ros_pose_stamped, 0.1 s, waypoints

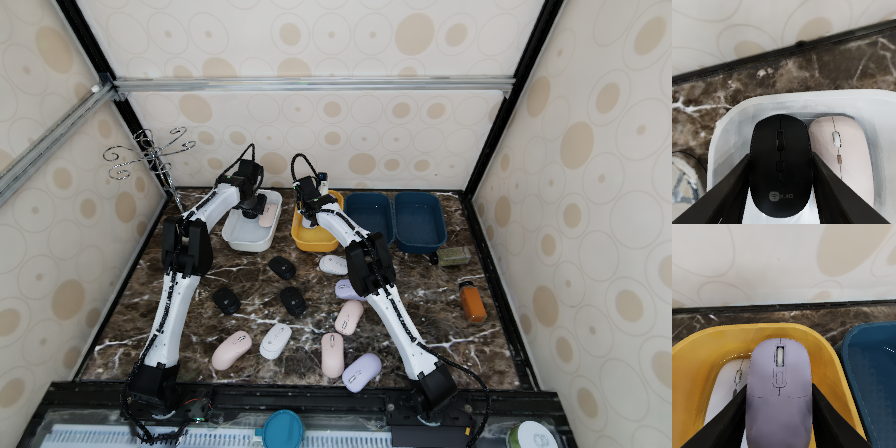R 609 -39 58, 74 -15 -66, -15 -99 7, 57. L 619 223 44, 52 13 -85, -9 -97 -21, 58. Camera -167 -97 858, 66 2 -75, 2 -100 0
right_pose: {position: {x: 0.6085, y: -0.0385, z: 0.0579}, orientation: {x: 0.909, y: -0.053, z: 0.410, w: 0.061}}
right_gripper: {position: 0.0575}
left_pose: {position: {x: 0.6185, y: 0.2229, z: 0.0443}, orientation: {x: -0.958, y: 0.073, z: -0.263, w: 0.089}}
left_gripper: {position: 0.0585}

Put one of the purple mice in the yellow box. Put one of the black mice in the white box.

right_pose: {position: {x: 0.6066, y: -0.0406, z: 0.0319}, orientation: {x: 0.915, y: -0.050, z: 0.396, w: 0.062}}
right_gripper: {position: 0.0702}
left_pose: {position: {x: 0.6174, y: 0.2202, z: 0.0299}, orientation: {x: -0.960, y: 0.077, z: -0.256, w: 0.090}}
left_gripper: {position: 0.0714}
